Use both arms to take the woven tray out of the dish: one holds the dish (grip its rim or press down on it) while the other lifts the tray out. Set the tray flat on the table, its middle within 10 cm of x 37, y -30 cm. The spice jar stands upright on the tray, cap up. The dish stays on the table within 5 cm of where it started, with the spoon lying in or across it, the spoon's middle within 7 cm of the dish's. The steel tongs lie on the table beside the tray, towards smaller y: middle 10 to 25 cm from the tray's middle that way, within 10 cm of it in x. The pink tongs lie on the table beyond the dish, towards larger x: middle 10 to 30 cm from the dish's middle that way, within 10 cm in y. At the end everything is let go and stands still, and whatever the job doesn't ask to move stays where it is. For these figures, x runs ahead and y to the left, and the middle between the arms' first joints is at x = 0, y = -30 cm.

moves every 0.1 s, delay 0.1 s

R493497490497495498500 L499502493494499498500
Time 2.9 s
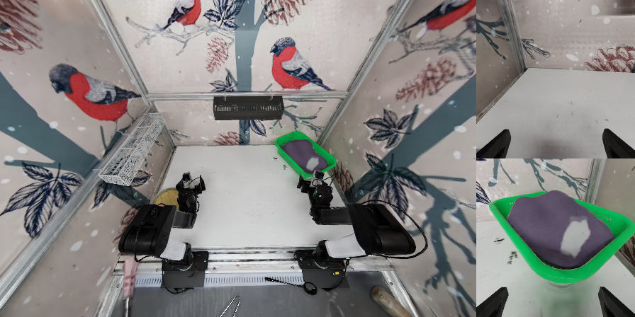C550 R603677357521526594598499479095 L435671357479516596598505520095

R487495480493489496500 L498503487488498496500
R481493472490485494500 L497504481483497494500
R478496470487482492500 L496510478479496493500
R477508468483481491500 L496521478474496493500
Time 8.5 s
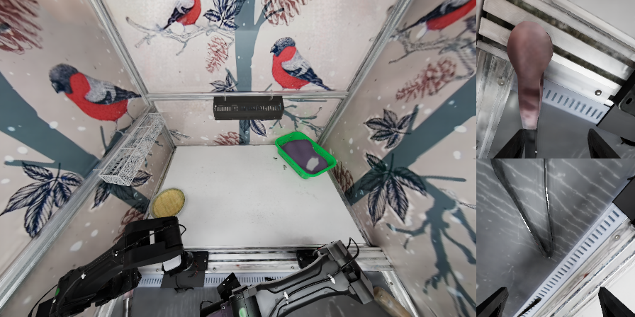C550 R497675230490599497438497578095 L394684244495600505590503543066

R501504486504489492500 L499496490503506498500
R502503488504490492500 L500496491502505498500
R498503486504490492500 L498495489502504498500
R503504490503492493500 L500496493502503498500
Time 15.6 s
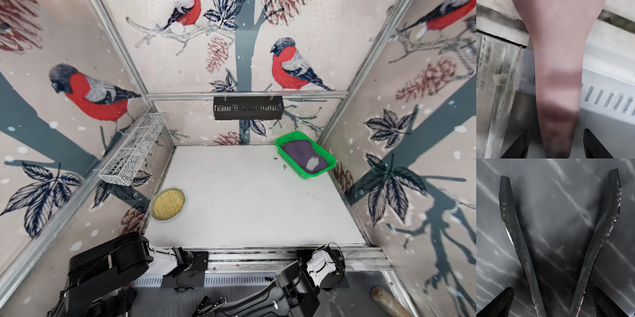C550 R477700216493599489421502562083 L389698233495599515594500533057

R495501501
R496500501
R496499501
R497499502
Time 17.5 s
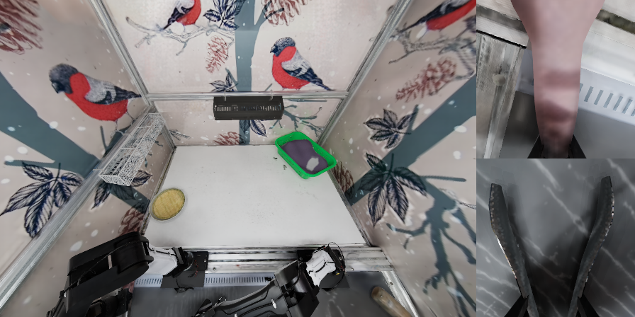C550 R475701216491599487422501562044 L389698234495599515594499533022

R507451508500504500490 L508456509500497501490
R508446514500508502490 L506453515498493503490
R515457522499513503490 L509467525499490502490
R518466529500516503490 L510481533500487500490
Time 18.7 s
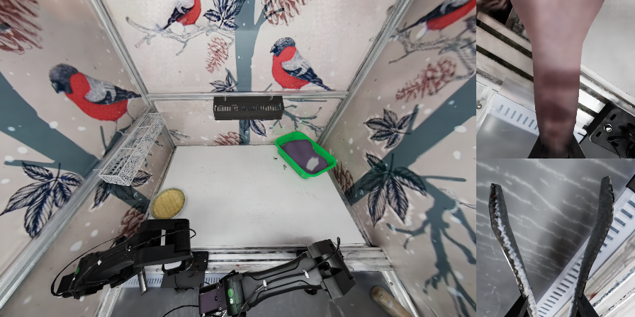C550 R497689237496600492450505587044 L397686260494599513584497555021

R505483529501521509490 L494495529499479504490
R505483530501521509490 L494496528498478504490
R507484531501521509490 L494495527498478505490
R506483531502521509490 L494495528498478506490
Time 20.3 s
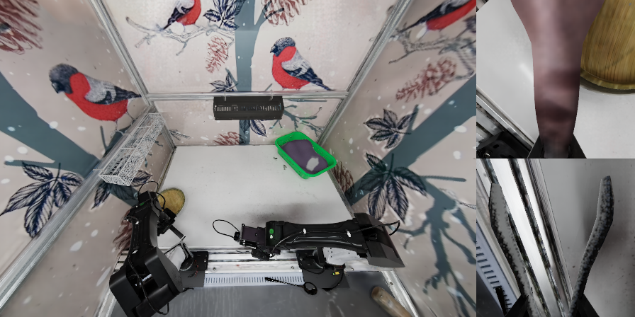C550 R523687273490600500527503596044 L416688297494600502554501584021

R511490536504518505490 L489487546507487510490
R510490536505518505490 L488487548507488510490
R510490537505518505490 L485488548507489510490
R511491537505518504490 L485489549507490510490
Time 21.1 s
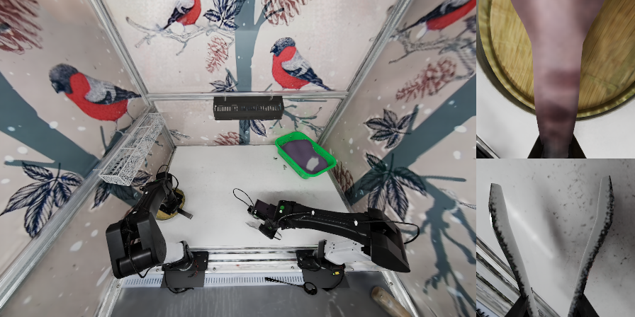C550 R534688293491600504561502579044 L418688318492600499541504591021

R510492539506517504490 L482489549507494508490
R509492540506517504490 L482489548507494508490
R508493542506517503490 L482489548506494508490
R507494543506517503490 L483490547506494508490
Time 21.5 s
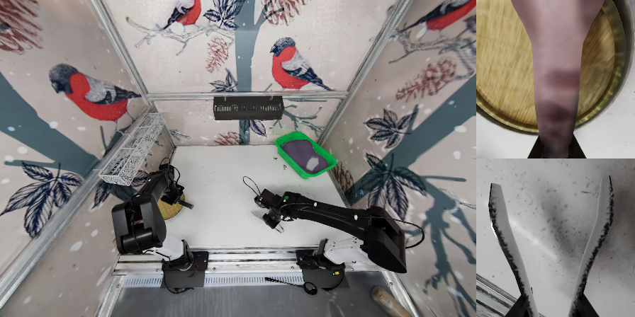C550 R540688303492600506574502567044 L416688330491600499537504593021

R506495544506518502490 L484490547505494508490
R504493546507518502490 L484490544504494507490
R503492548508518503490 L484490543504494507490
R504492549508518502490 L485491541503494507490
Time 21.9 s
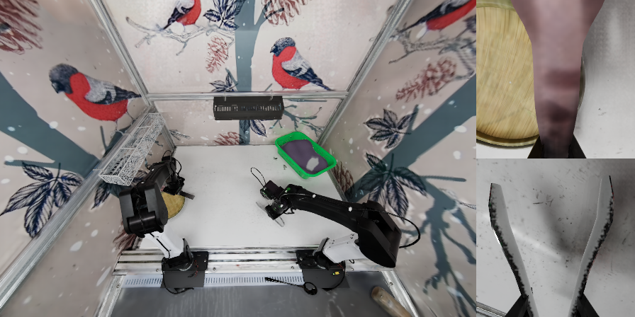C550 R545690311494600506584502554044 L415688341491600501533503594021

R505493549507518502490 L486492540503495507490
R506493550507518502490 L486493540502495507490
R506496549507517502490 L487497538502495507490
R506498548508516501490 L487501537502495507490
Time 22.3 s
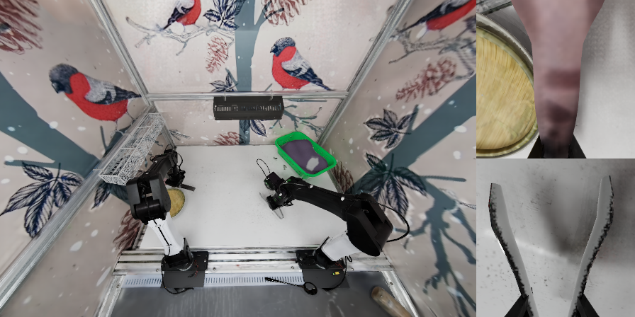C550 R549691323496600507593502536044 L412689355490600501529502596021

R502496537508511501490 L489499525502497507490
R500499534508509501490 L489503520502497507490
R500501533507507501490 L489505517503498507490
R500503534507507501490 L489506520503498507490
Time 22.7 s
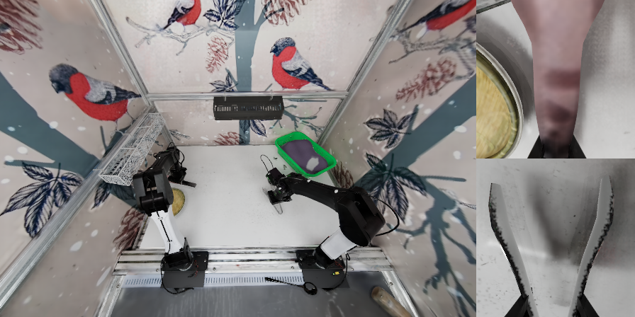C550 R551694329497600508597501526044 L412692360490600500526503596021

R499500530507505501490 L489503519504499507490
R497498526508503501490 L490501520505499507490
R496497525508503501490 L489499520506499508490
R497499525508503501490 L489499521506499508490
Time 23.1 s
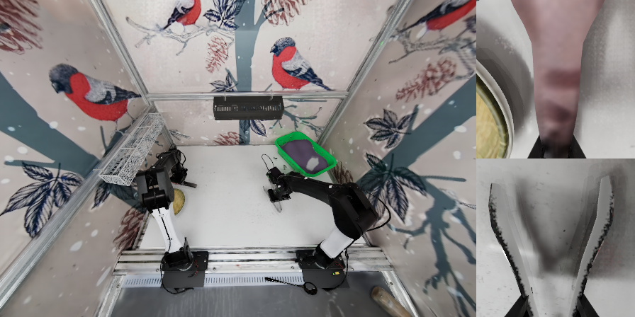C550 R553698333497600508598501521044 L412696362491600497525505597021

R498500524507503500490 L489500520506500507490
R498500524507502500490 L490501519505500507490
R498500523507502500490 L491503518505500506490
R499499523507502500490 L492504518504500505490
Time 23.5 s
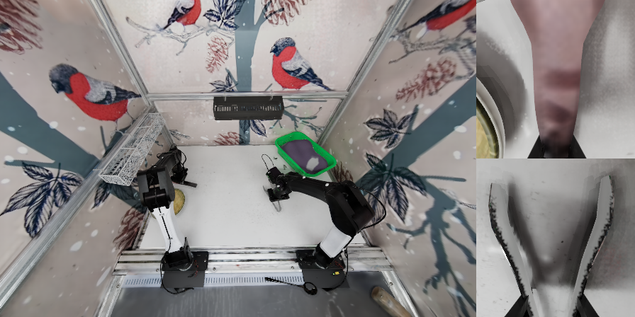C550 R553700335497600509598501520044 L411698363488599499525504597021

R499498520506502500490 L493502516504500505490
R499497518505502500490 L494500514504500504490
R499496515505501500490 L495499513504500504490
R499496514504501500490 L495498512504500504490
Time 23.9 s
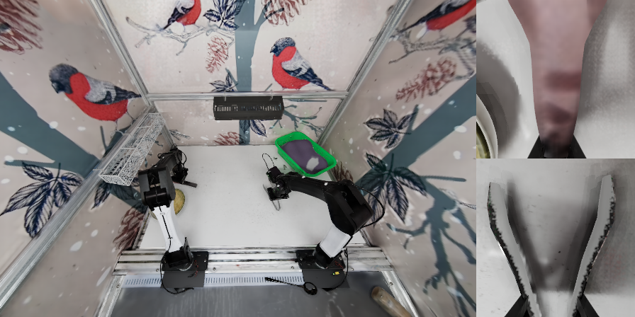C550 R553701337497599511598501519044 L410699365488599499525504597021

R499496513504501500490 L495498512504500504490
R498496513504501500490 L495498512504500504490
R498496512504501500490 L495498511504500504490
R498496510503501500490 L495498509503500504490
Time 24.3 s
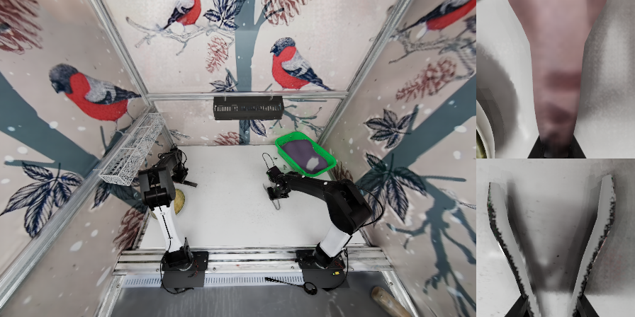C550 R553701339497599512598501518044 L410699366487599500525503597021

R499496507 L495498506502500503490
R500496505 L495498504
R500498502 L496498501
L497498500
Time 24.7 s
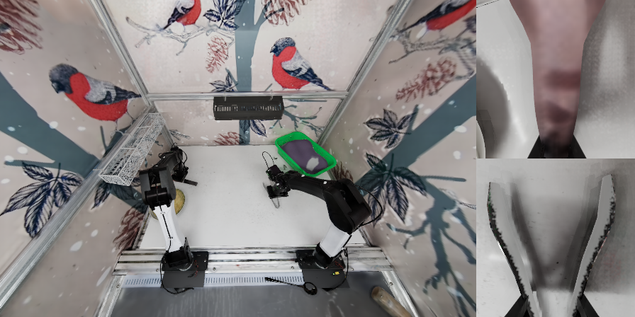C550 R553700341497599514598501518044 L410699368485599502525501597021

L498498499
L498498499
L499498499
L499499499
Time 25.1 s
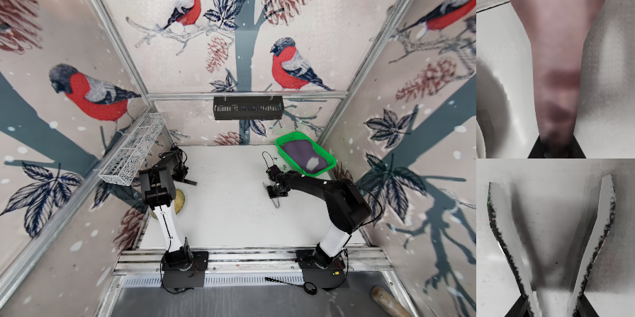C550 R553700341497599514598500518044 L409699368484599503525502597021

hold
hold
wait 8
R500499501501500500540 L501499499500500500537
R500499501501500500540 L501499499500500500537
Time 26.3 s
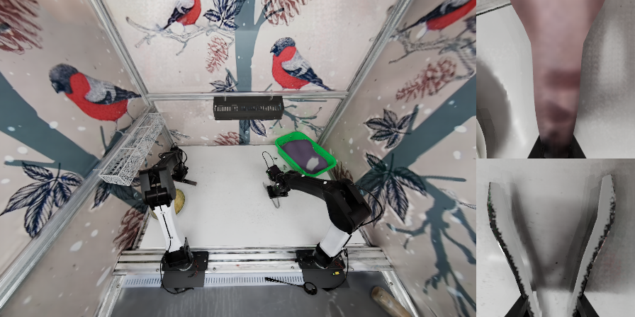C550 R553700341497599514598500518046 L409699368484599502525502597024

R500499500500500500540 L501499499500500500530
R501499500500500499514
R501499499500500499509
hold
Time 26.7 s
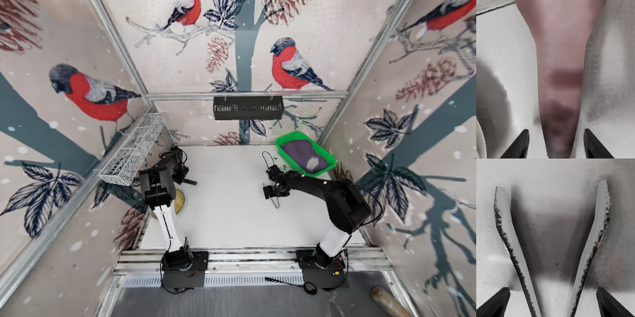C550 R553700341497599515598500518092 L409699368484599502525502597057

hold
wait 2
R500480499 L500489499
R500460499 L500479499
R493448498501498502500 L500469500
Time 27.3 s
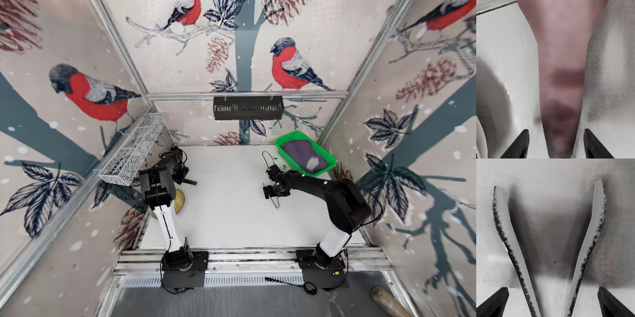C550 R553698341498599514598500517094 L409699367484599501525503597057

R488447493502497502500 L500461502
R480469484502494502500 L500459500505500501500
R472487478501492502500 L501463497506500501500
R468500479502491503500 L501467494508500502500
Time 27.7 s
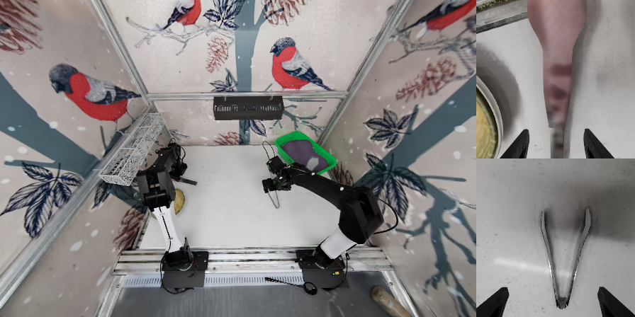C550 R547681342493597521598503521094 L409689368483599504525500597057

R467504483504492504500 L502473493509500503500
R466505486506492506500 L501481489509502504500
R464503489507492507500 L499484490510504506500
R463501491508492507500 L498489490509506507500
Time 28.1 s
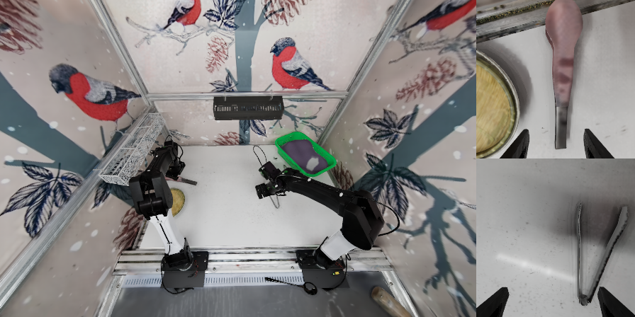C550 R537681336487596524595505531094 L410681364481598511525494597057

R462500492509493508500 L496492491508508508500
R462501492510492508500 L496496492507510508495
R462501492510492508500 L495499491506511508495
R461500493510492508500 L495499491505511508495
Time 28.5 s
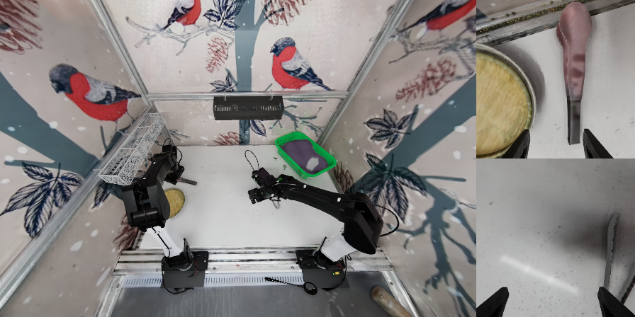C550 R526680332479593529591508541094 L410679357477596517531491595054

R460499494510492509500 L494498491505511509500
R460500493510492509500 L494498492506511509500
R460502493510492509500 L494498491506511509500
R460503492510492508500 L494498491505511509495
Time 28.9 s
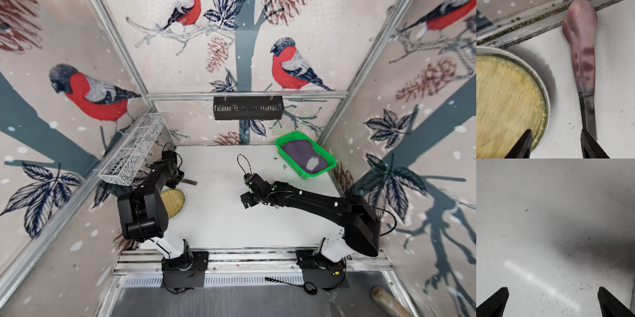C550 R514679328468588535586511550094 L410680351473594521540491591051

R460504493510492508500 L492498492505511509495
R460507493510491507500 L492498491505511509495
R460510493509491507500 L492498490505510509500
R460511492509491506500 L492498490505511509500
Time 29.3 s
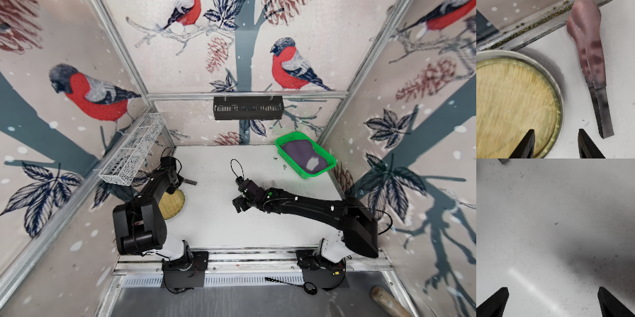C550 R502677325458581540580513559094 L409681345469592525549492587045

R459509492510490506500 L492498491506511509500
R459508491510490507500 L492498491505511509500
R458506492511490507500 L493498491505511510500
R457504492511490508500 L493498492505511510494
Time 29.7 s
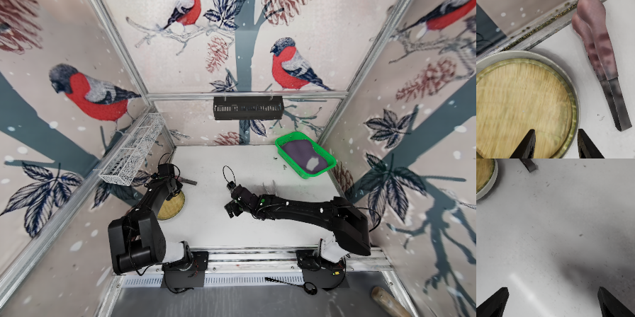C550 R491678321450576541573512567094 L408681339466589530557494582045

R456503492511490508500 L492498491505510509494
R455500493511490509500 L491498491505510508494
R454497493512490510500 L490498491504510508500
R452494493512490510500 L491499492504510507500
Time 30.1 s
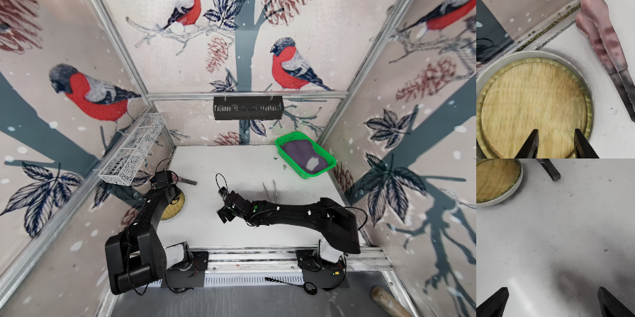C550 R481680317442570542566510574094 L407682333462586535563496577038

R452495492512489510500 L492500493504511506500
R452495492511489510500 L492500493504511505495
R453497492511490510500 L493500494503511505495
R453498492511490510500 L492500495503510504495
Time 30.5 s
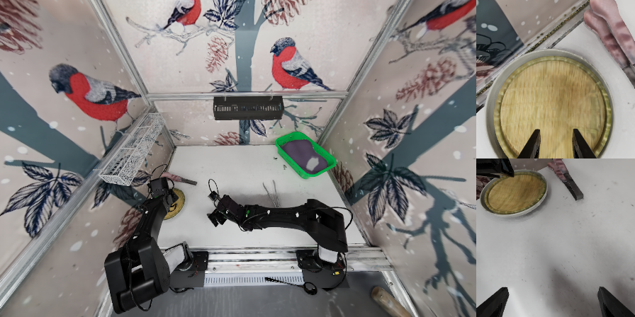C550 R470679315434562542559508580094 L404682328460584537567499574035

R453499492511490510500 L491501496503510503500
R453500493510490509500 L489502495502509502500
R453500494509490509500 L489502496502509502500
R453501496509490509500 L489501498502509501495
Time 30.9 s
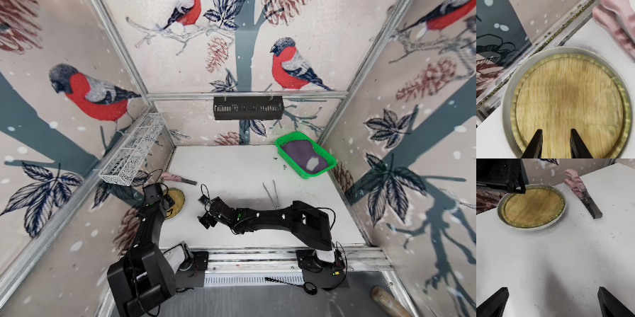C550 R457679313426553541551504586094 L400683322460583538571502571030

R454504496508489508500 L488501499502508500495
R455507498507489508500 L487502500501507499500
R456510498506489507500 L487502500501507499500
R458512502505490506500 L486503501500507498500
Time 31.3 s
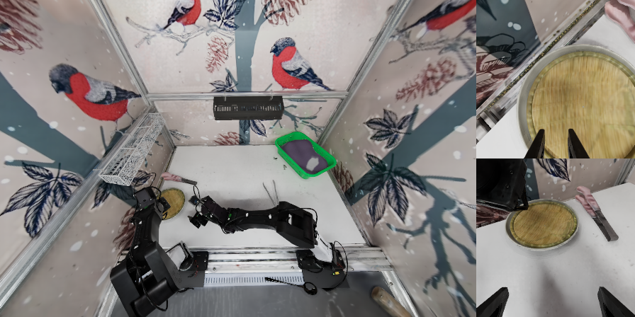C550 R444679314420546539545501589094 L395684318461584537572503570026

R459514505504491506500 L485502502500507498500
R463515508503492505500 L485500504500506498494
R469517507503493504500 L486497506501506499494
R476518508502494502500 L488496506502506499500
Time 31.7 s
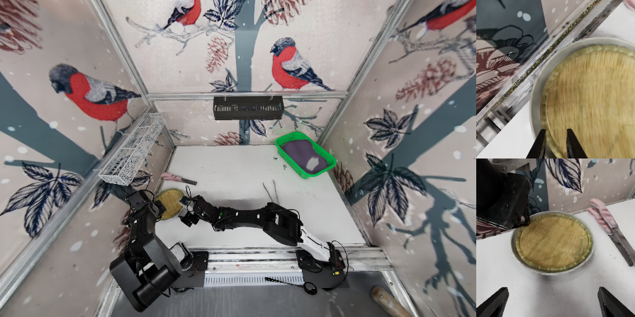C550 R433680315416541535539501592094 L392687315464587534572503569023

R485518505501495501500 L491496507503506499500
R488519504501495500500 L493497507502505499500
R489519502501496500500 L493497508502505500500
R488520503501496500500 L493497508503504500500
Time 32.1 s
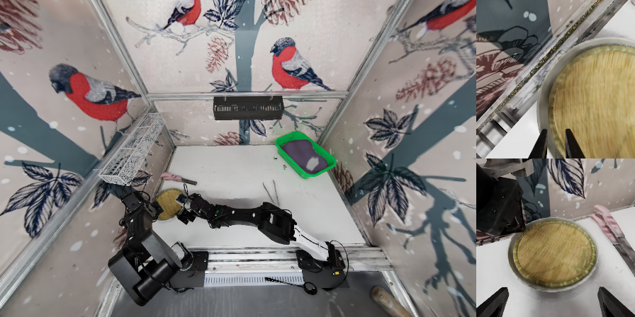C550 R427681318414538533536501593094 L389687314466588533573503568020

R489521503501496499500 L492496508503504500500
R490522503500496499500 L492496508503504500500
R491522503500496499500 L492496508503504500500
R491522503500496499500 L492496508503504500500
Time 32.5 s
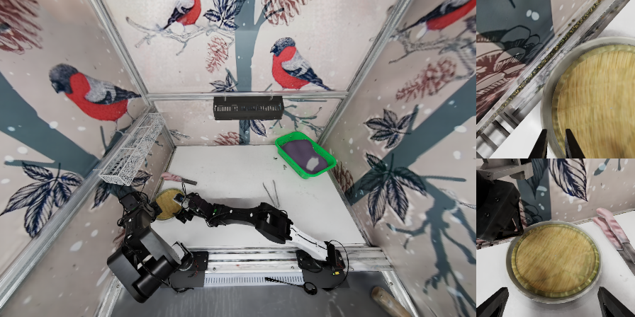C550 R424682319413537532535501594094 L388688313467589533574503568020

R493521501501497499500 L494496508503504500500
R495520500501497499500 L495496509503504500500
R498519499501497499500 L496496510503504500500
R498518499 L496496510503503501500
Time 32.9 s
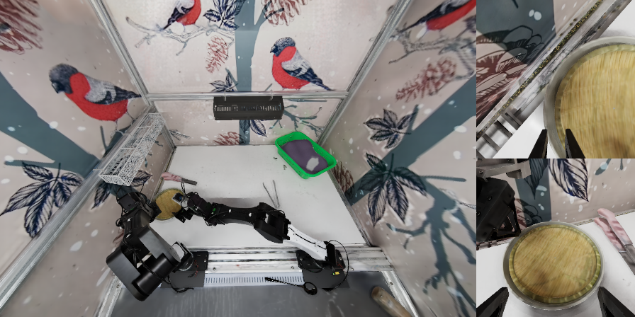C550 R422682320412537532534501594094 L387688313468589532574502567020

R498518499 L495495510504503501500
R498518499 L496495508503502501500
R498515499 L496496507503502501500
R498508500 L496497505
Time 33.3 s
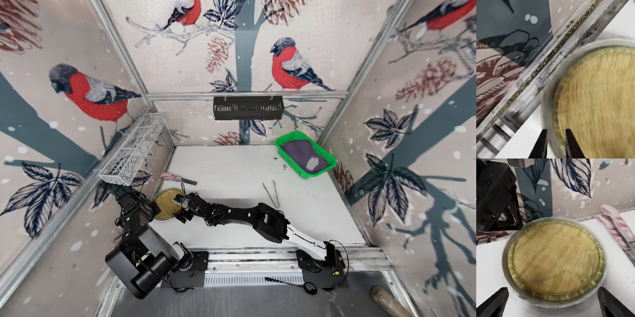C550 R422686320413538530533500594094 L387687314469589534575501566020

R498498501 L498498503
R498492501
R498492501
R499495500
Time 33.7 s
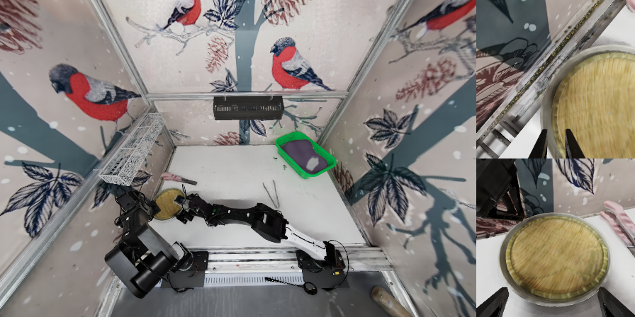C550 R422688320412538529532500595094 L386687315469588536576501565020

R499497500
hold
hold
hold
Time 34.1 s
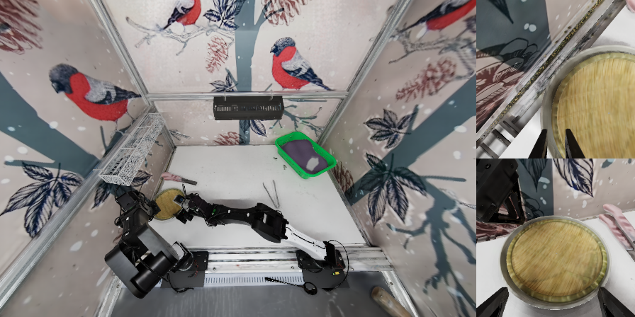C550 R422687320412537530532500595094 L386687315469588536576501565020

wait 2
R499505501 L499505502
R497509502 L499509504
R495513503 L498513504
R495520503 L499516503
R498524502499501497500 L501517501
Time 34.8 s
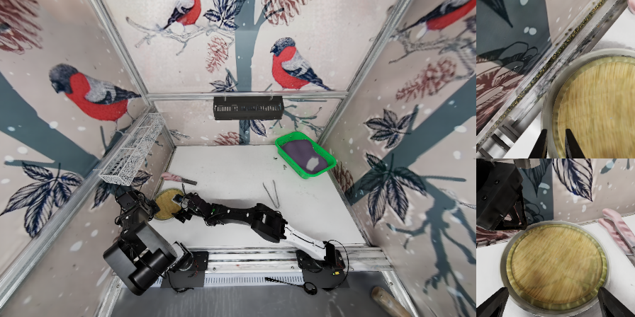C550 R420686321411534530532500595094 L384688316468587536576501565020

R500523501498501497500 L503518499
R502519501499501497500 L505519496
R501516501 L505519496
R501512501 L506516496
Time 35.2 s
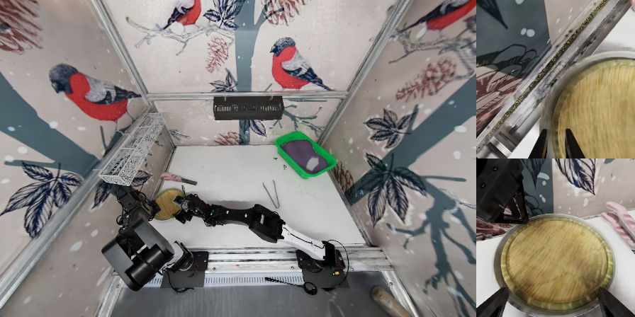C550 R419691321412536530532500595094 L384690317467587537576501565020

R501511500 L506516496
R501510500 L507516496
R501509500 L507518496
R501509500 L508519496498499498500
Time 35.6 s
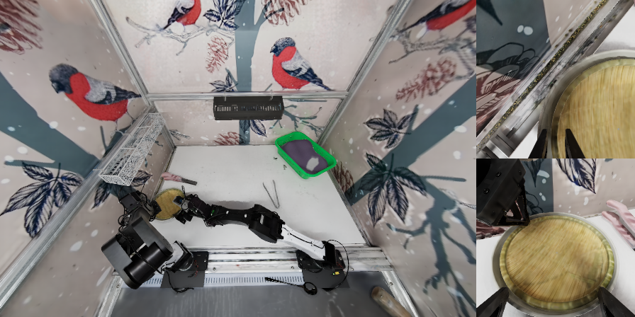C550 R419691321412536530532500595094 L384692318467587538576501565020

R501509500 L507516496498499498500
R501508500 L506513495
R501505500 L506510495
R501502500 L506510494498498498500
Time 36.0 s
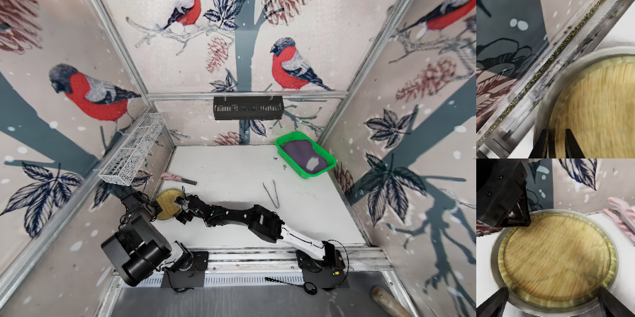C550 R420693321412537530532500595094 L384694318467587538576501564020

R501502500 L507511494497498498500
R501502500 L507511494497499498500
R501502500 L506509494498499498500
R501502500 L503506495
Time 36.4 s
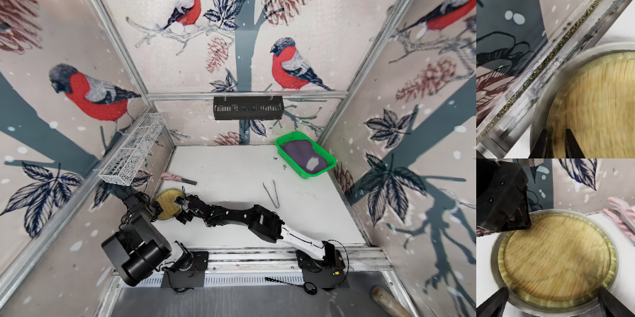C550 R420693321412537530532500595094 L385696318468587537576500565020

R501502500 L501502498
R501502500 L500501498
R501502500
R501502500
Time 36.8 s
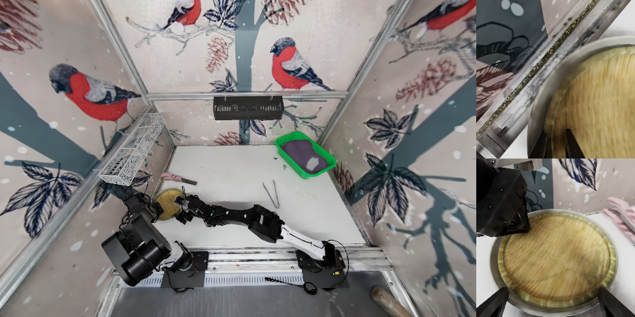C550 R420693321412537530532500595094 L386697317468588536576500565020

R501502500
R501502500
R501502500
R500502500
R500502500
R500502500
R500502500
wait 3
R501502500
hold
hold
R500503500
R500504500
R500504500
R501503500
R501504500
R501503500
R501504500
R501503500
R501503500
R501503500
R501503500
R501503500
R501503500
R501503500
R501503500
R501503500
R501503500
R501503499
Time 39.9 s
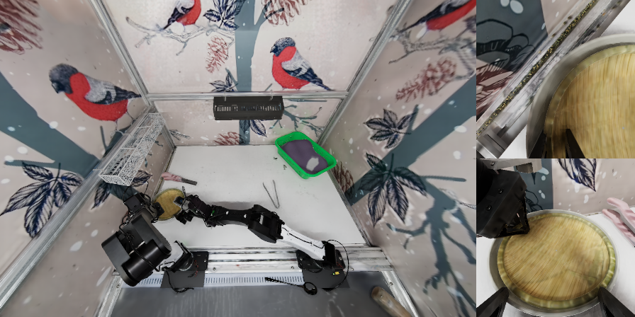C550 R419693321412536530532500595094 L386697317469588536576500565020

R500503499
R500503500
R500503500
R500502500
R500502500
R500502500
R500502500
R500502499
R500502500
R500502500 L500500500500500500480
R501502500 L500500500500500500480
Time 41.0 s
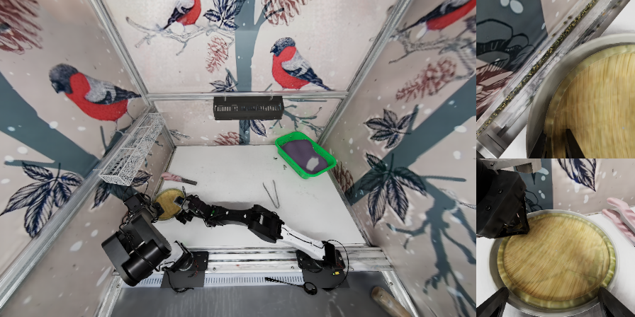C550 R419693321412536530532500595094 L386697317468588536576500565017

R501502500 L501501500499501500486
L501503499498501500487
R501502499 L501503498498501500487
R501502500 L501503498498500500487
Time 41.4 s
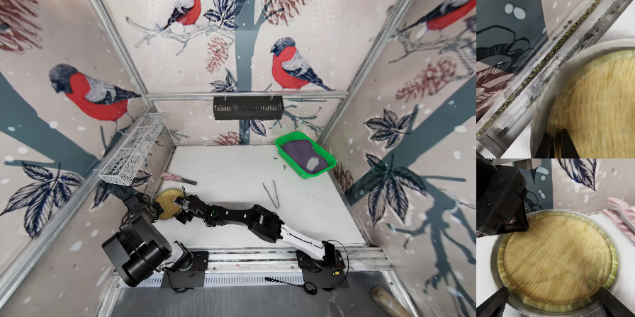C550 R419693321412536530532500595094 L385696317468587537575500566013

L501498498501500496490
R501502499 L501494498504500492490
L502488499509499489490
R501502500 L504484499511497488490
R501502500 L506481499513494488489
R501502500 L508479500514491488490
